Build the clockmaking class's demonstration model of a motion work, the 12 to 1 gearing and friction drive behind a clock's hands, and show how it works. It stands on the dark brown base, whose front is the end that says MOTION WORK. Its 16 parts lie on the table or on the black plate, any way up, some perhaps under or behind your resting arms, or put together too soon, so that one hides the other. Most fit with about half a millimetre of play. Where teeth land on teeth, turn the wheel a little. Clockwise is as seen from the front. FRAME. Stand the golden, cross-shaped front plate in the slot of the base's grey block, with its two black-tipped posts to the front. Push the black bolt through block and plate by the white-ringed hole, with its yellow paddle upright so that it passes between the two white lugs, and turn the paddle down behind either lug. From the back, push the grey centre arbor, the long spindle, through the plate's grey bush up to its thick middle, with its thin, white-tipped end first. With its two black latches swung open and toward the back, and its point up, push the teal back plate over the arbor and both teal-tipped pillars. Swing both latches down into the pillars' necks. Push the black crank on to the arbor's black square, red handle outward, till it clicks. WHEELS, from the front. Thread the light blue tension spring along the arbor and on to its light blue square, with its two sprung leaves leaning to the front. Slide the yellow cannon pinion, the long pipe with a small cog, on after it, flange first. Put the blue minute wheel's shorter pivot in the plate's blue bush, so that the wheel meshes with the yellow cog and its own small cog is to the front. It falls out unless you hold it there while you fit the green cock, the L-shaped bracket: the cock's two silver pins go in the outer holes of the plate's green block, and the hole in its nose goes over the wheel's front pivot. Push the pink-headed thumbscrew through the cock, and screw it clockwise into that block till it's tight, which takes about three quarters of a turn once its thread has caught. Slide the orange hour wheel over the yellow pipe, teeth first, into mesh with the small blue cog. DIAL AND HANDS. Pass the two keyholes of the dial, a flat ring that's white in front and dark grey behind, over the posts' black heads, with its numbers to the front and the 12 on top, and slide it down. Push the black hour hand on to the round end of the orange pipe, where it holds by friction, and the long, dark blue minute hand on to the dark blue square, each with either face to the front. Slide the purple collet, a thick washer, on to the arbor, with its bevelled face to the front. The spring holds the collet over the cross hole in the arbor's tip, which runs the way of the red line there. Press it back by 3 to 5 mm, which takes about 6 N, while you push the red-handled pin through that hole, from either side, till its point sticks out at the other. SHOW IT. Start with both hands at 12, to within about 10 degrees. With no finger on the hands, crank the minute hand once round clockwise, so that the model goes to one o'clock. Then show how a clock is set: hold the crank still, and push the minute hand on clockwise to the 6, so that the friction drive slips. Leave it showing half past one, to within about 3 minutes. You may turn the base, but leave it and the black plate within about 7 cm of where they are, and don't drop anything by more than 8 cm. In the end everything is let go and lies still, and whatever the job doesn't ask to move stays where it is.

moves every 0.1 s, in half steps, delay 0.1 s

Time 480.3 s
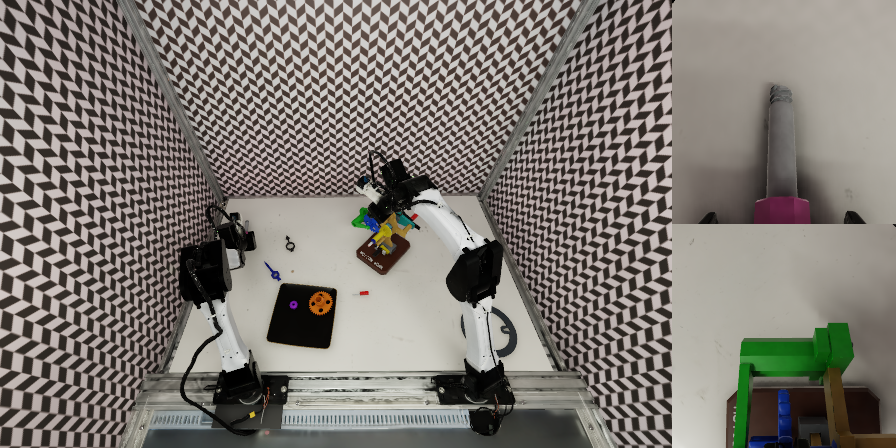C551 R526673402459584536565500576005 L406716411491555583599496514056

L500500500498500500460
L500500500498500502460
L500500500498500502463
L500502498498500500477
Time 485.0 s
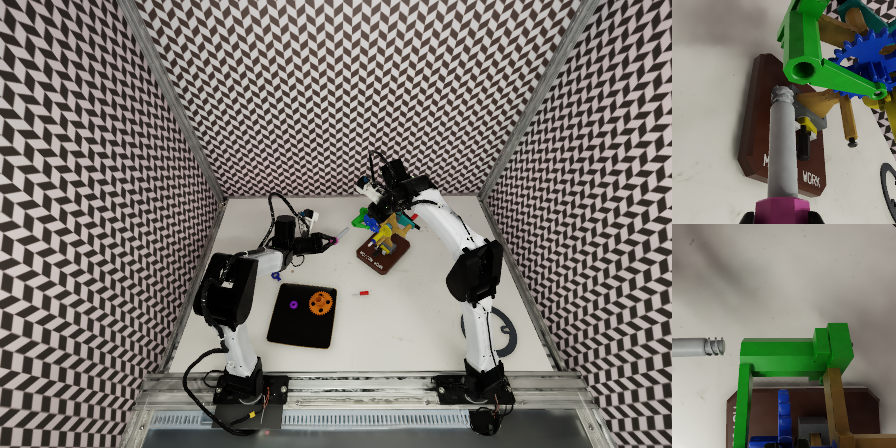C551 R526673402459584536565500576005 L495690385584535541551425459023

L516494503502504496490
L510494501502504496490
L506490500504504496490
L504488502504504496490
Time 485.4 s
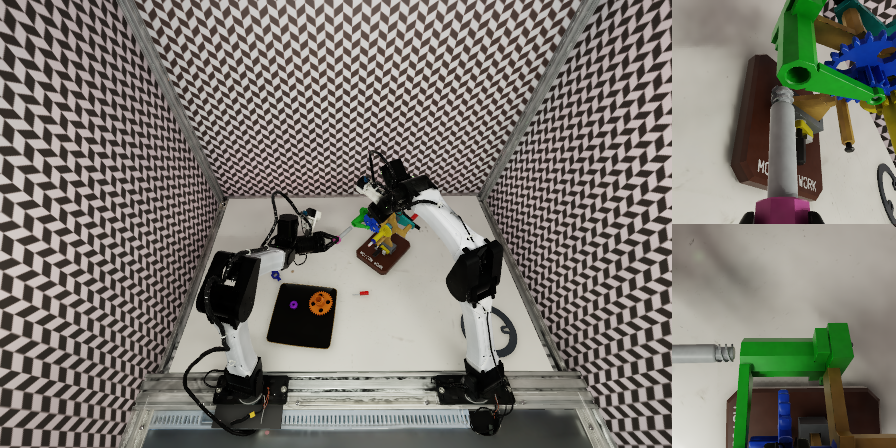C551 R526673402459584536565500576005 L497690386585535539550424459023

L504488500504504496490
L504488500504504496490
L504490500504504496490
L504492500
L502494500
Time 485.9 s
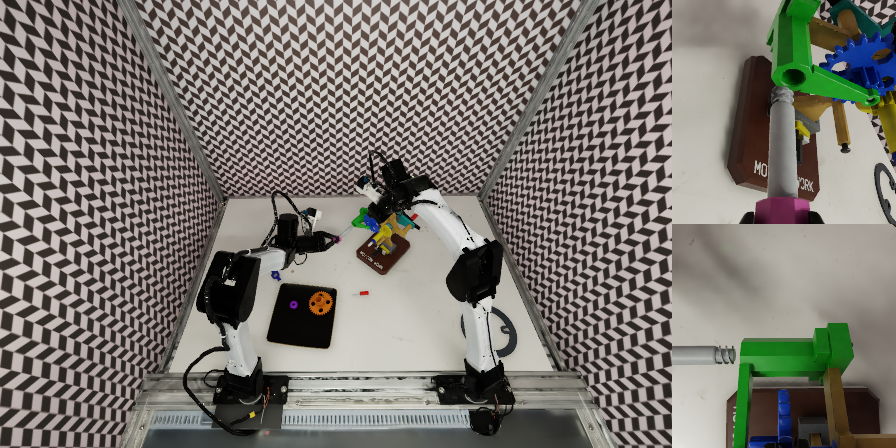C551 R526673403459584536565500576005 L498689386586534539549424458023

L502496500
hold
hold
hold
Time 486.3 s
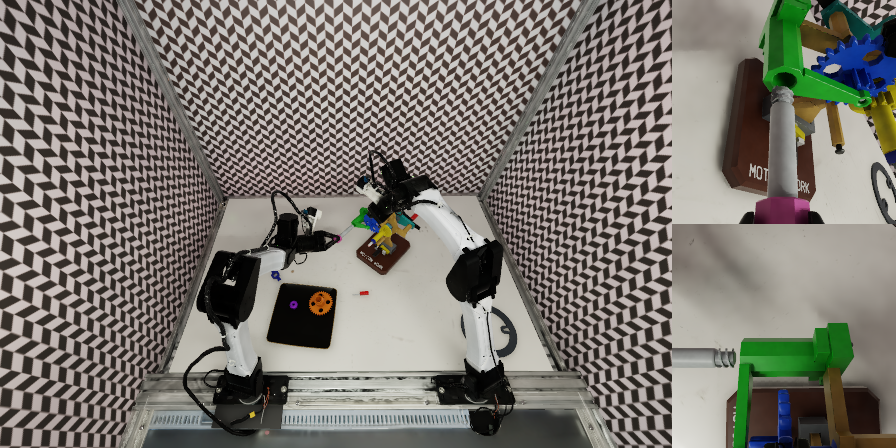C551 R526673403459584536565500576005 L498689386587532538548424456023

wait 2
L500498500500498502490
L502496502500496502490
L502496502
L502496502
L500496502
L498496502
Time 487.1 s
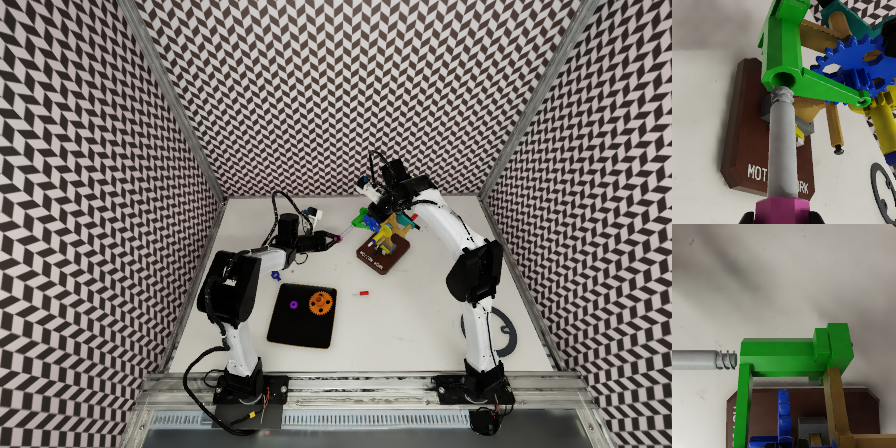C551 R526673403459584536565500576005 L498689386586532538548423457023

L498496502
L498496502
L498496502
L498494500
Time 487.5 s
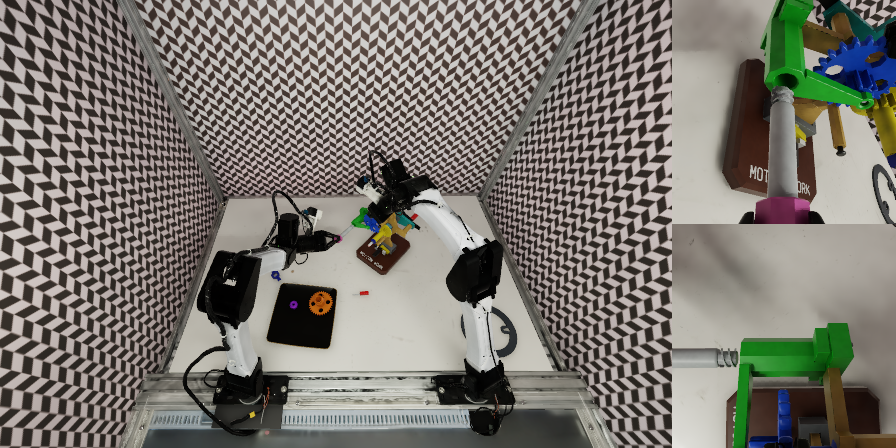C551 R526673403459584536565500576005 L498689386586533539549424457023

L498494500
L500494498
L500494498
L500494498
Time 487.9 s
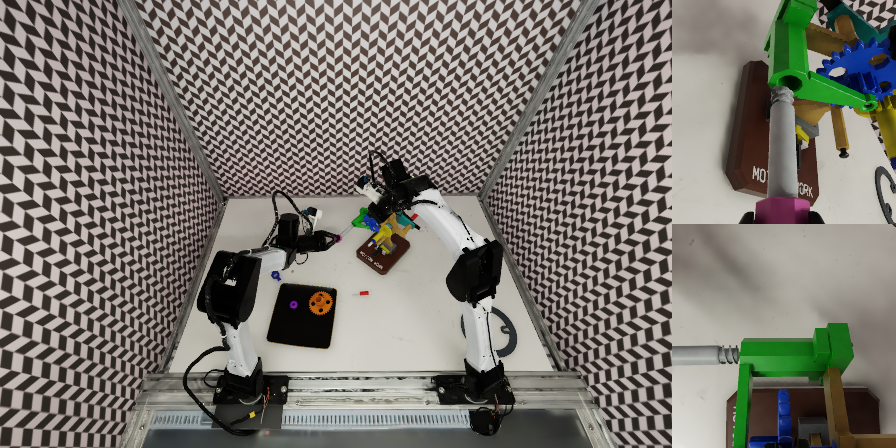C551 R526673403459584536565500576005 L498689387585533540549424458023

L500494498
L500496498
hold
hold
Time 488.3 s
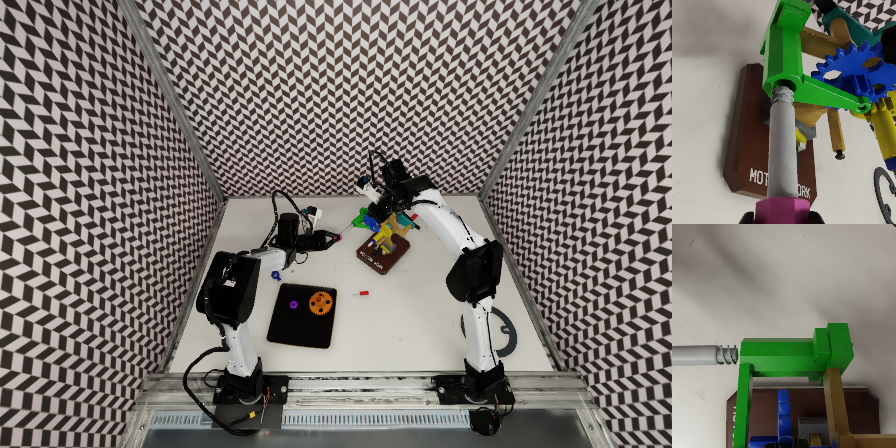C551 R526673403459584536565500576005 L498688387585533540549424457023

hold
hold
hold
L502502502
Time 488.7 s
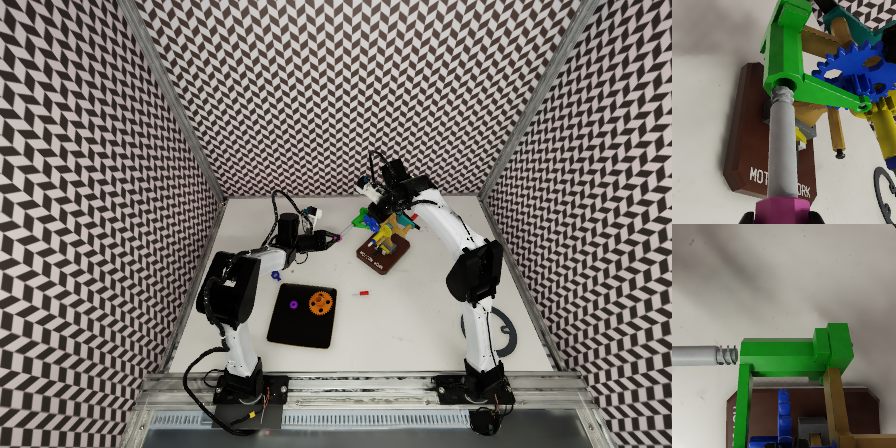C551 R526673403459584536565500576005 L498688386585533540549424457023

L504502504
L504502504
L502502504
L502502504
L500502506
L500502506
L500500506
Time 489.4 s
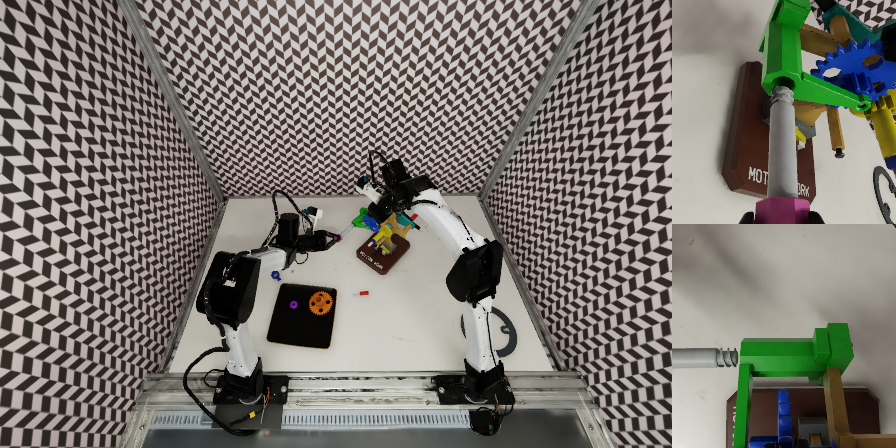C551 R526673403459584536565500576005 L498688386586533540549424457023

L500504504
L500506502
L500508500
L500508500
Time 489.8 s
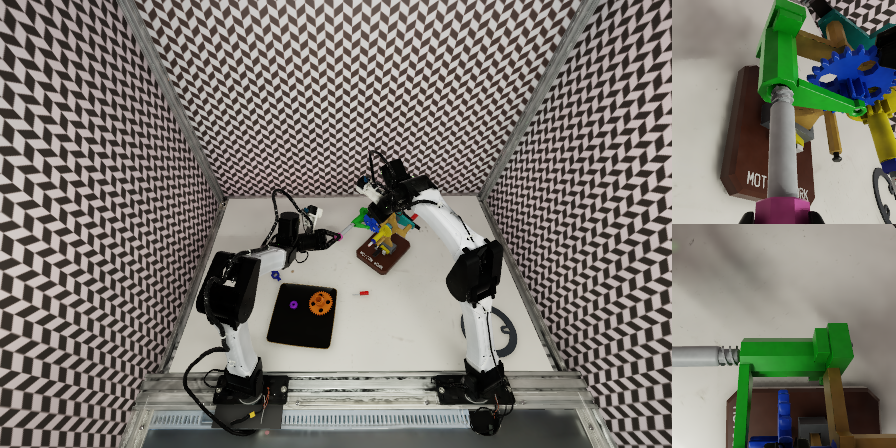C551 R526673403459584536565500576005 L499687387586533540549424457023

L500508500
L500508500
L500508500
L500506500
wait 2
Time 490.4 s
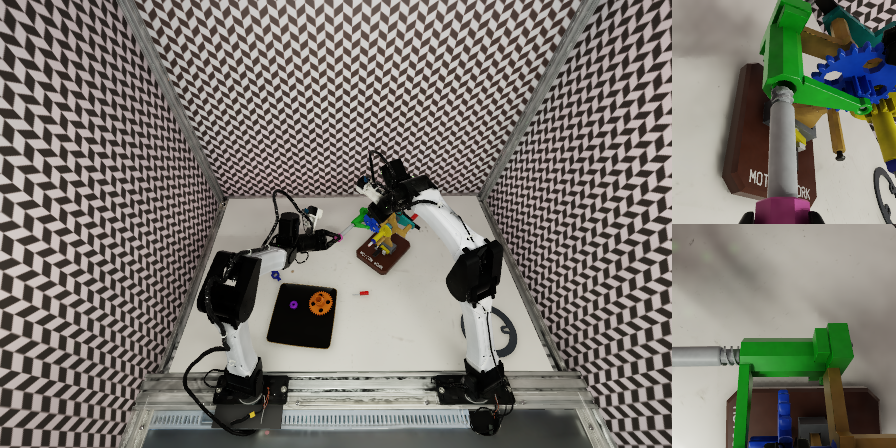C551 R526673403459584536565500576005 L499688387586533540549424457023

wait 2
L502500504
L504500506
L509500509
L509496509
L511496511
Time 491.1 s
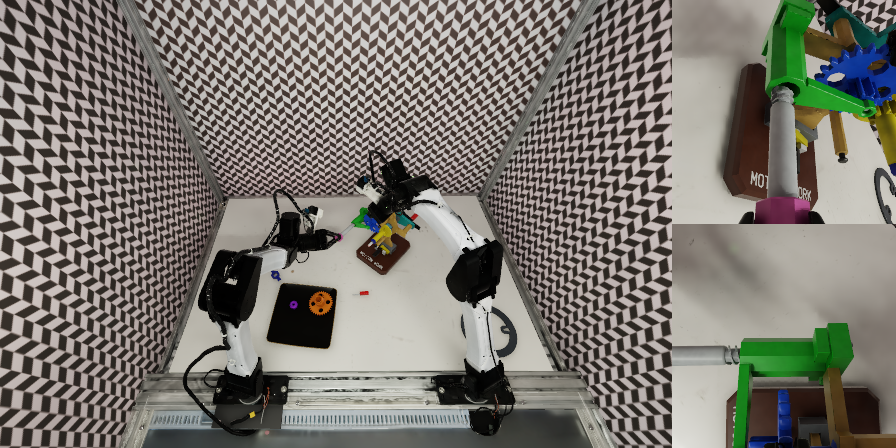C551 R526673403459584536565500576005 L499689388586533540549424458023

L513498511
L511498511
L511498507
R500502494 L510498505
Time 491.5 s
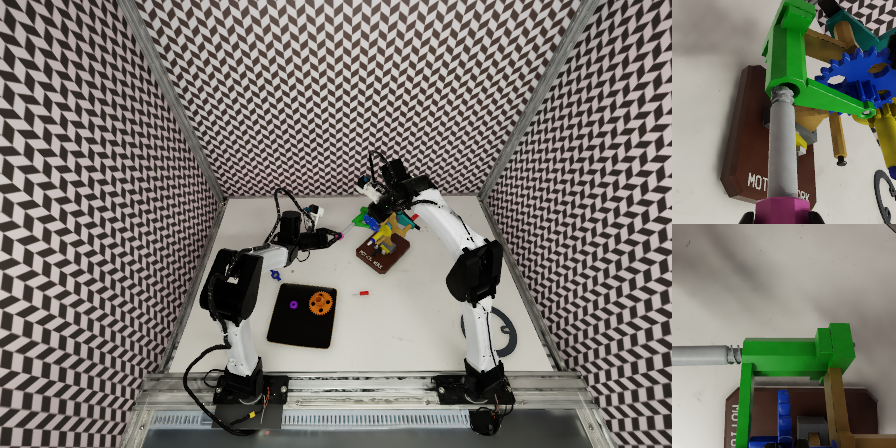C551 R527673403459584537565499576005 L499688389586533540549424458023

R498502494 L508500505
R500502494 L508498505
R500502496 L508498505
R498502494 L508500503
R497502492 L506500500
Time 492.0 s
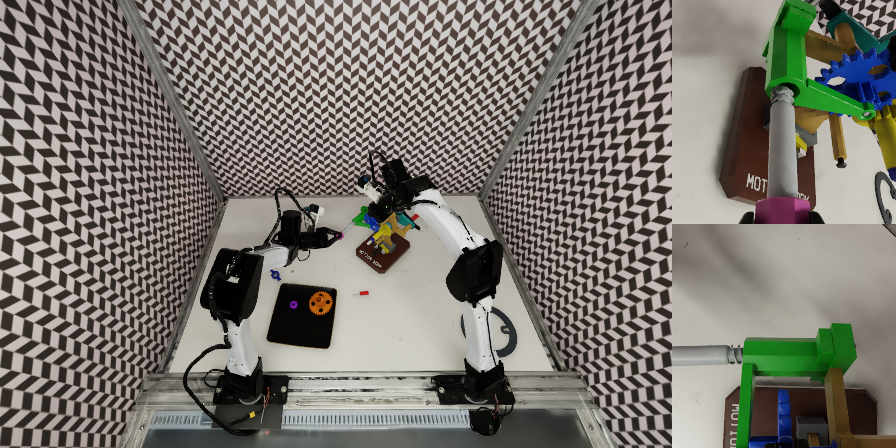C551 R527673404460583538566498575005 L500688390585533540550424458023

R497502490 L506500498
R497502490 L504498498
R497502490 L504498498
R497502490 L504500498
R497502490 L504498498
R497502490 L504498498
R497502490 L504498498
R497502490 L504498498
R499502490 L504498498
R499502490 L504498498
R497502490 L498500494502504498490
R499502492 L493500490502506500490
R499502492 L491500489502506500490
R499502492 L485498489502506500490
R499502492 L479496489502506500490
R499502492 L475496490502508500490
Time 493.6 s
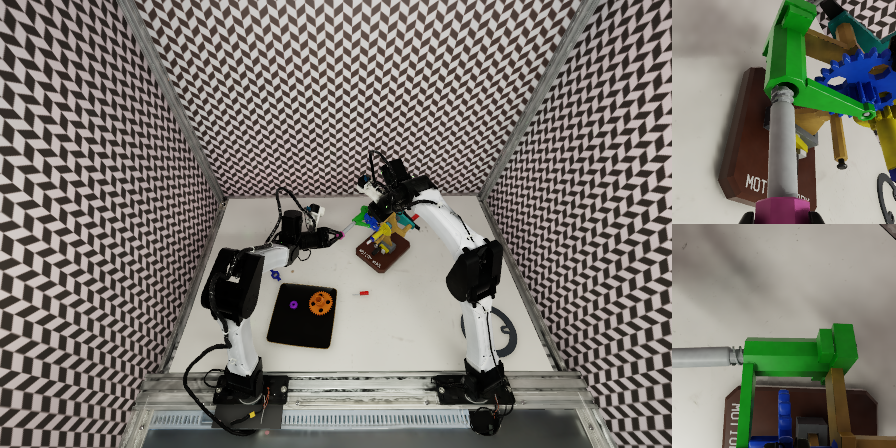C551 R527673404459583537566498576005 L500688390585533540550425457023

R499502492 L477496490500506500490
R500502494 L477496490
R500500494 L481496489
R500502494 L479498489
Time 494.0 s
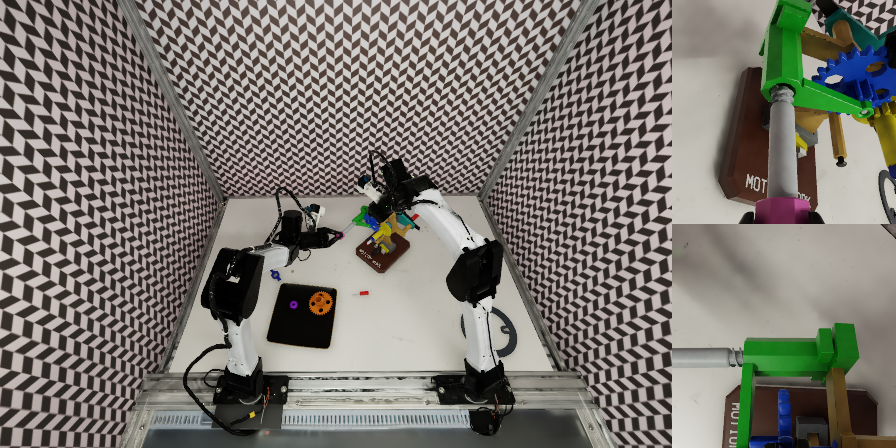C551 R527673404459583537565498576005 L500688389586533540550425456023

R500502494 L481496489
R500500494 L481496489
R500502494 L481498491
R500500494 L484496497
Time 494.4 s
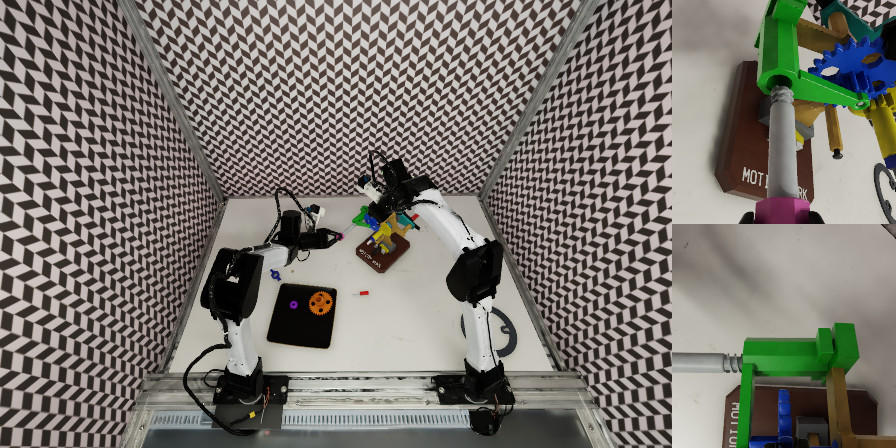C551 R527673404459583537565498576005 L500689388587533536547424455023

R500502494 L486494501
R500502494 L492492501
R498500496 L496494500
hold
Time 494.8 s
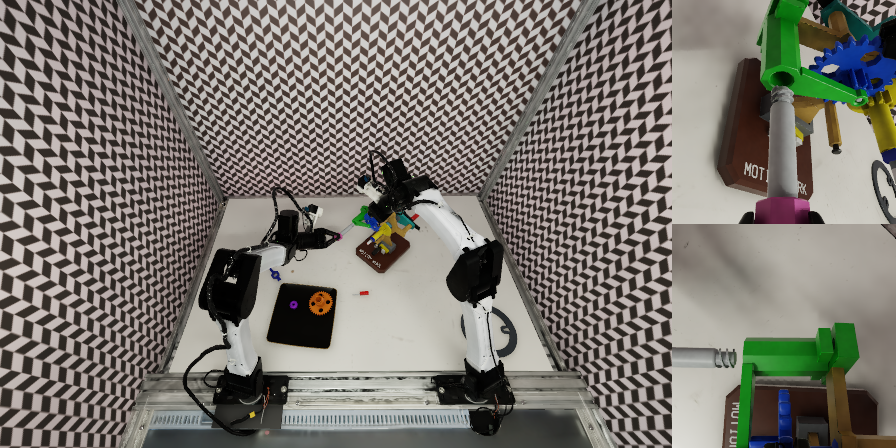C551 R527673404459583537565498576005 L498687388587533537547424455023

L496506502
L498506502
L498504504
L498504504
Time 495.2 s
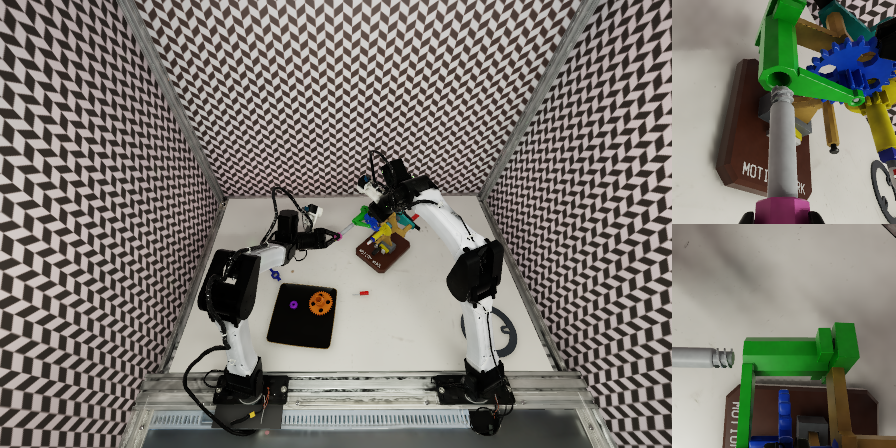C551 R527673404459583537565498576005 L498687388587533537548424455023

L498502502
hold
hold
hold
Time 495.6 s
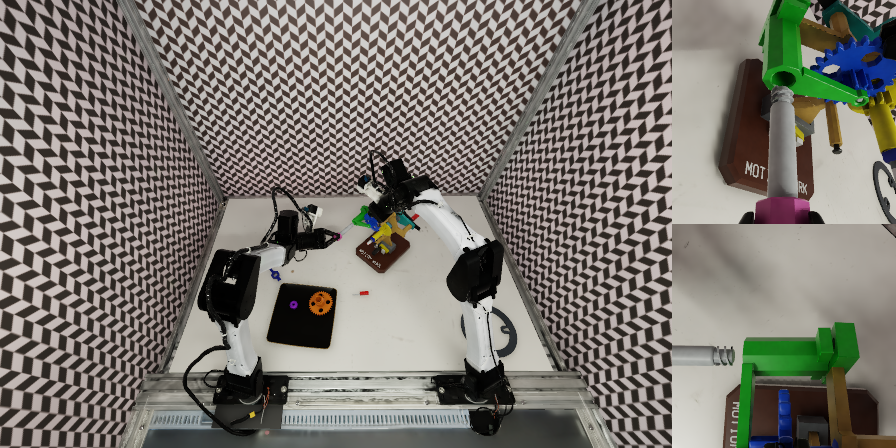C551 R527673404459583537565498576005 L498688388587533537548424456023

hold
L504498502502500500490
L510496499504498500490
L510496499
L510496499
L508490501
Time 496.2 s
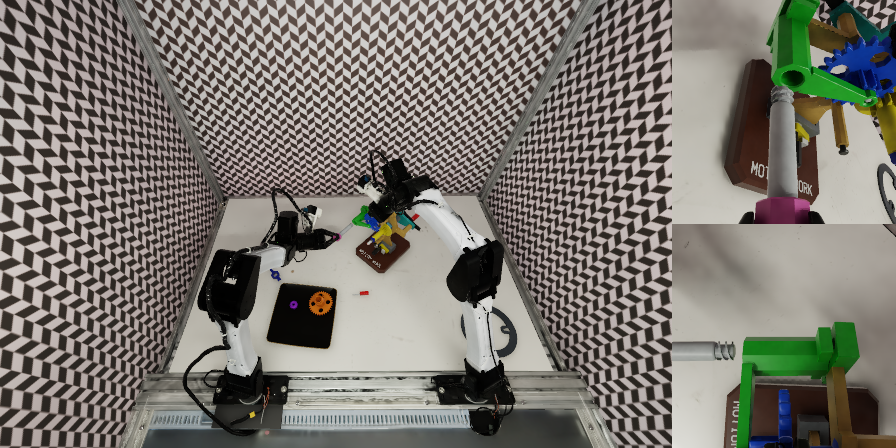C551 R527673403459583537566499576005 L497689388586534539550425456023

L508488501
L508490499
L508490499
L508490499
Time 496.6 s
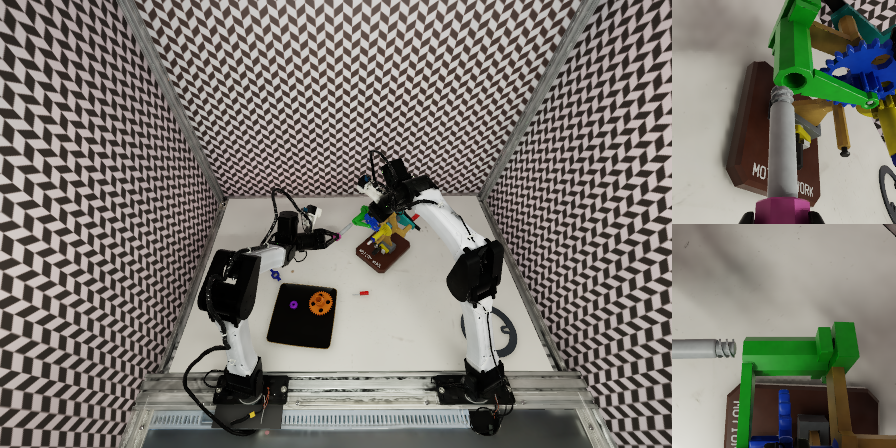C551 R527673403459583537566499575005 L497688388585534540550425456023

L508492499
L504494500
L502496500
L500496500
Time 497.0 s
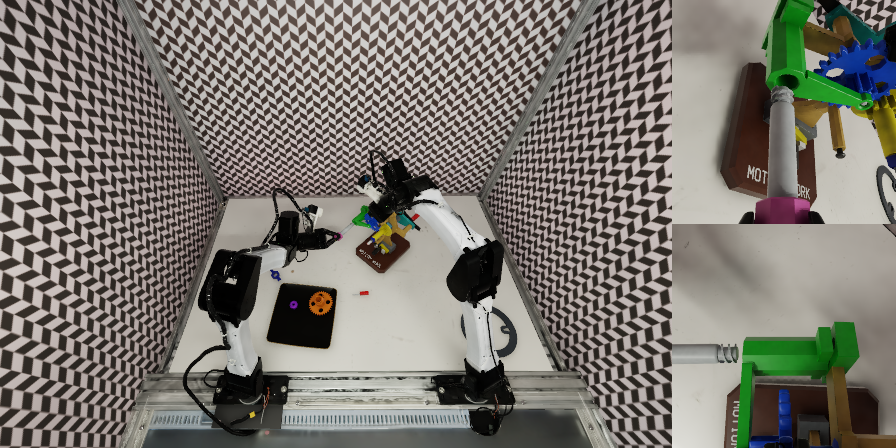C551 R527673403459583537566499575005 L498688388586533539549425455023

hold
hold
hold
hold
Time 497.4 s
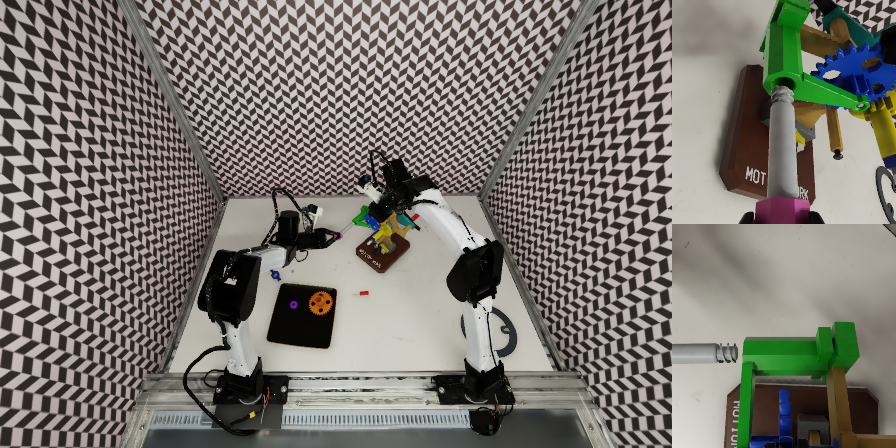C551 R527673403459584537566499575005 L498687388586533539549425455023

hold
L504502502
L506504504
L506504504
L504502504
L502504504
L500504504
L500504504
L500504504
L502504504
L502504504
L500504504
L500504504
L500504502
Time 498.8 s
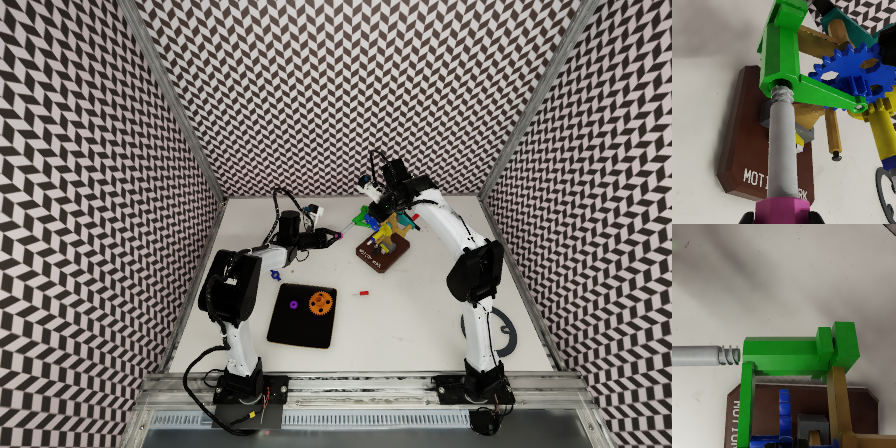C551 R527673403459584537566499575005 L499687388586533540549425455023

L500504502
hold
hold
hold
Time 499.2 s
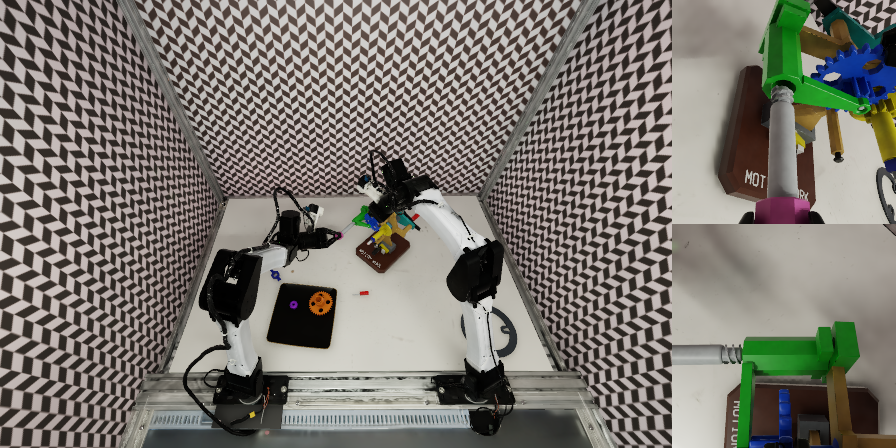C551 R527673403459584537566499575005 L499688389586533540549425455023

hold
L502500502
L504502504
L509500507
L511500507
L511502507
L513502509
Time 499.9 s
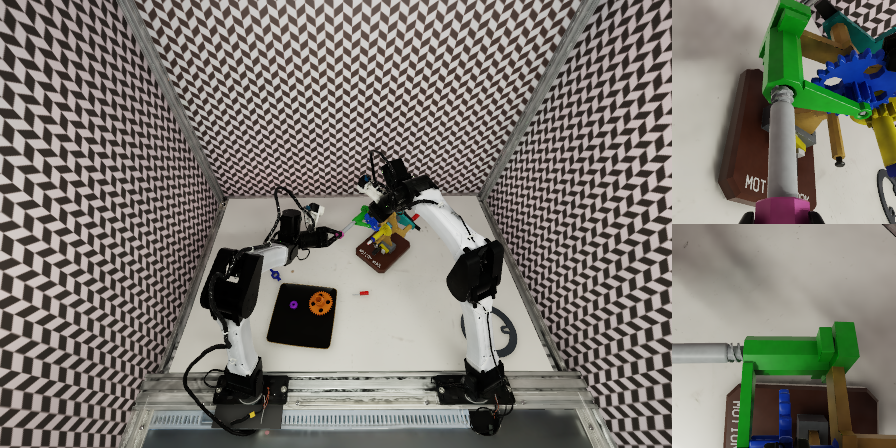C551 R527673403459584537566498575005 L500688390586532539549425455023

L513502509
L513502507
L510502503
L510502503
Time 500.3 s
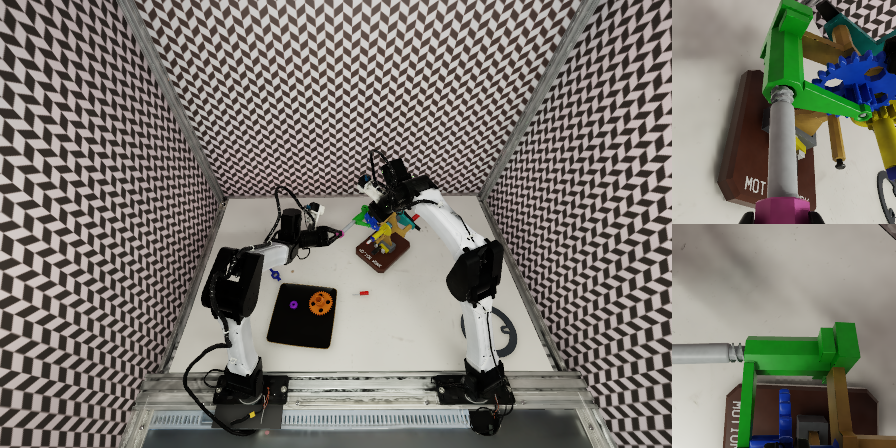C551 R527673404460583538566498575005 L500688390586532539549425455023

L510502503
L510502501
L510502503
L510502503
L510502501
L510502501
L510502503
L510502503
L510502503
L506502498500502502490
L500502494
L497502490500504502490
L491500489
L487498487
L485498485
L487498485
